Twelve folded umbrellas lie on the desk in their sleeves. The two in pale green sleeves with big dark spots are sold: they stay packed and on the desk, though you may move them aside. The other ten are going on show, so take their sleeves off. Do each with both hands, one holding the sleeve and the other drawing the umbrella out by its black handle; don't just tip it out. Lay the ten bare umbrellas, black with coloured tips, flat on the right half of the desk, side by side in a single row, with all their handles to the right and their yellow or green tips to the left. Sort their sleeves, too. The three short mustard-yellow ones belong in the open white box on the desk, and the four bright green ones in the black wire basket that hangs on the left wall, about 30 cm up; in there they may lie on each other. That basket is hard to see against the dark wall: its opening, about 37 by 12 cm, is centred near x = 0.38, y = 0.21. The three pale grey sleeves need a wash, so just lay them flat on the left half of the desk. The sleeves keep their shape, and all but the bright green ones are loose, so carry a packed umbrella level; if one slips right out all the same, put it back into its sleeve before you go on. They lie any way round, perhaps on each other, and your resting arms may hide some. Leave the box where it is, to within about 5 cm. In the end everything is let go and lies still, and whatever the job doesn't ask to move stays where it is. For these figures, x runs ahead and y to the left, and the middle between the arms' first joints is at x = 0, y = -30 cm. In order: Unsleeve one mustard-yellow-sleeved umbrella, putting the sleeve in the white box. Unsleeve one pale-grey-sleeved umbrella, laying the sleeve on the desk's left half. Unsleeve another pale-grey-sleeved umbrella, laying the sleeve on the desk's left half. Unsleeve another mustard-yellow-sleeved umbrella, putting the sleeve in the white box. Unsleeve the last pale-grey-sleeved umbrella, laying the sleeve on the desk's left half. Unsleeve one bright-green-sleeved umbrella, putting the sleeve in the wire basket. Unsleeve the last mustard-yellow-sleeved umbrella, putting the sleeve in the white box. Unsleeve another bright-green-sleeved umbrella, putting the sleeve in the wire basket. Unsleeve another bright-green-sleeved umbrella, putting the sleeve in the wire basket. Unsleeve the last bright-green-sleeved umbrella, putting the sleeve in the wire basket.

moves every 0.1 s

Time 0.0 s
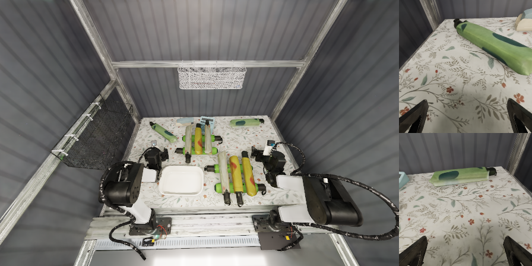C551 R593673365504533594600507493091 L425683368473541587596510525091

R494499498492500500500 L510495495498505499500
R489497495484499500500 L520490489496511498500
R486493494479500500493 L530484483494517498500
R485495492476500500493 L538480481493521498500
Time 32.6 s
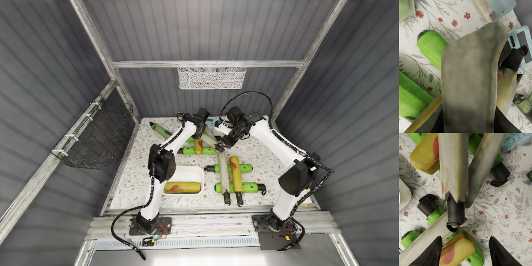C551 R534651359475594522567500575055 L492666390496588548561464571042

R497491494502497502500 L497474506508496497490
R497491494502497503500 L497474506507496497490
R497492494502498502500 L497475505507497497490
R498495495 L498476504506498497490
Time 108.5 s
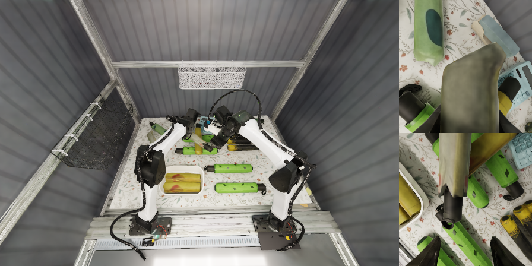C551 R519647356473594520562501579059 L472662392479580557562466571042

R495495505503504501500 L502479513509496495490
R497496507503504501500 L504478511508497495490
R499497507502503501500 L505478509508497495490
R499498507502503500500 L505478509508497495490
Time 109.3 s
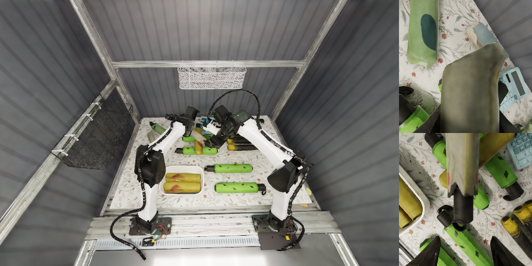C551 R518646356473594521564501577059 L472658395481577560558459571042

R499498504 L501493501
R500498503 L501494499
R500499502 L501494499
L501495499
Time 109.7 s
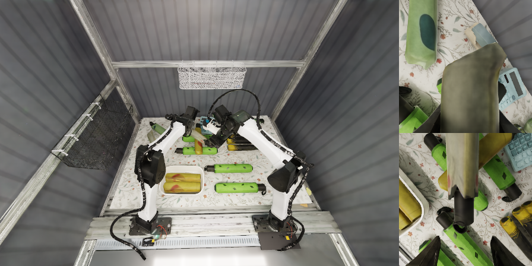C551 R518646357472593523564501577059 L472658395481577561557458571042

L501495499
L500495499
L499495499
L499495499
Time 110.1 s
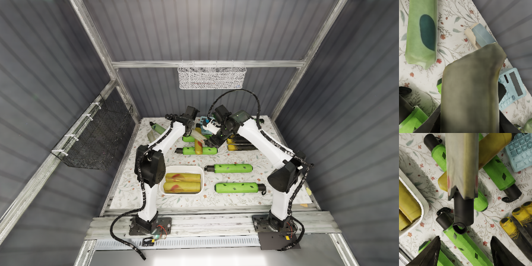C551 R518646357472593523564501577059 L472658395481577561557458571042

L499495499
R500498499 L500497499
R500498499
R501498499
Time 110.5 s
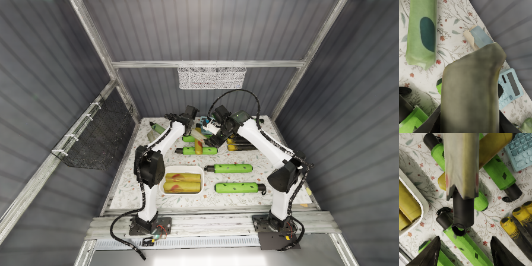C551 R518647357472593523564501577059 L472656395481576562557457570042

R501498500 L500502500
R500498499 L500502500
R500498499 L500502500
R500498499 L500502500
R501498500 L500502500
R497504504 L500502500
R493509508501499500500 L500502500
R487521514 L500502500
R482533519500498500500 L500502499
R482539518
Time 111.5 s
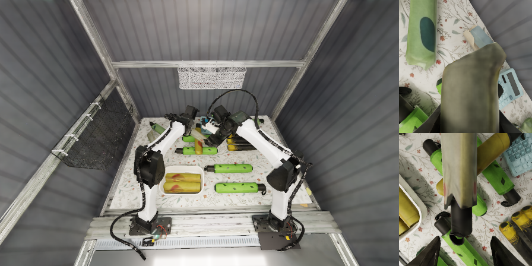C551 R515649360471593524564500577059 L472656395481576562557457570042

R484540514498498499500 L500502500
R489530510
R490520508
R492515506500498500483
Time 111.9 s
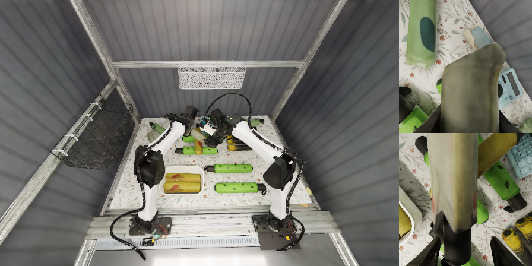C551 R513655363471593524564500577055 L472656395481576562557457570042

R493515504499498499483 L500502499
R495516503499498498490 L501502499
R496516503 L500503498
R496516504 L500503498
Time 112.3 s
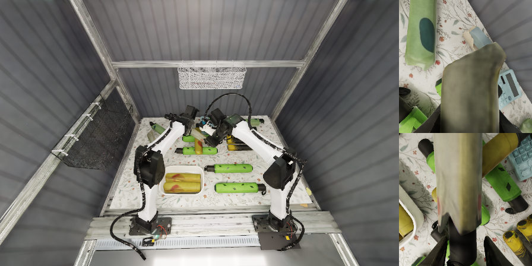C551 R513655363470592524564501577042 L472656396481576563556456570042

R496516504 L500503498
R497515503499499498460 L501503498
R499510502499500498460 L500503498
R501505502500500499467 L500503498
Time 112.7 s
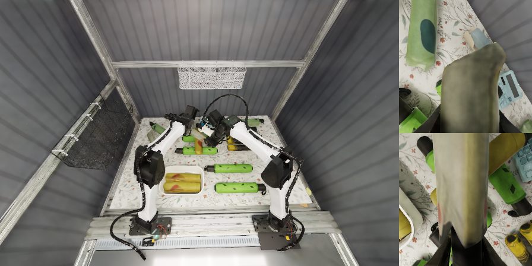C551 R511657363470593523563501578033 L471656396480575563556457570042

R502504502500500498467 L501503498
R502504502500500499467 L502503498
R507504497 L501503499
R512503493 L499502501
R522502484 L496502504
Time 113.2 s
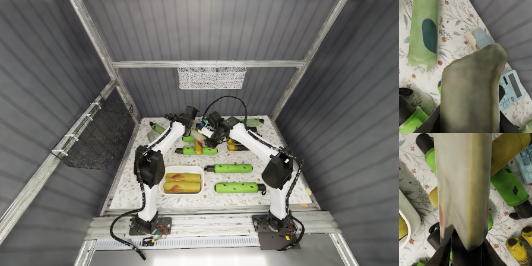C551 R511660363469592523561500579033 L471657395480576561557458571043

R532496475 L494499507
R541493469 L489498513
R546490466 L483495518
R538488472 L480494520504498501490
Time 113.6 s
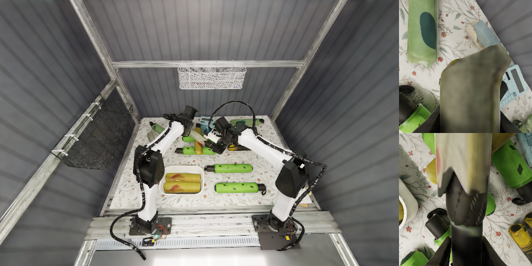C551 R521662355471593523561500579033 L471658395484579559558459570043

R537487473 L478494522504497502490
R538487471 L478496523504497502490
R535488473 L480498521503497503490
R536486471 L478500522503497502490
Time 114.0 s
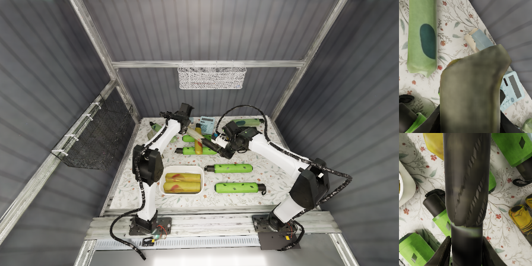C551 R531663348472593522561499579033 L467656398484578560558458570043

R535486471 L477500522503497502490
R531486473 L480502520502497502490
R532485472500502502490 L479503521502497502490
R532484472501501503490 L479505522501498502490
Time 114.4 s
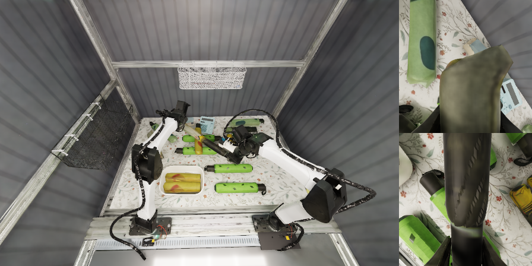C551 R541663340475594521562499578033 L462654402483577562558457569044

R528484474501501504490 L482508519
R529484481502498505490 L471512512498499503490
R527482491504494507490 L461518505495500505490
R523483495505493508490 L459520502495501506490
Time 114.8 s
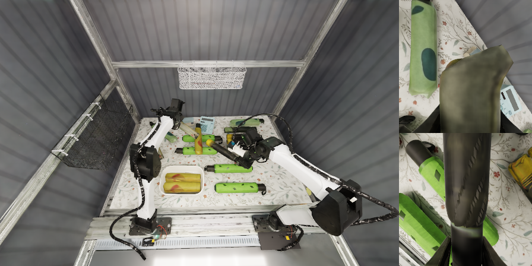C551 R554665336479596519564499577033 L454654405483577561559458569044

R520485501505489508490 L461520489494501507490
R515486506505486509490 L468515477494503507490
R514487511504484510490 L473506468496504507490
R507487509504486510490 L479495478500503506490
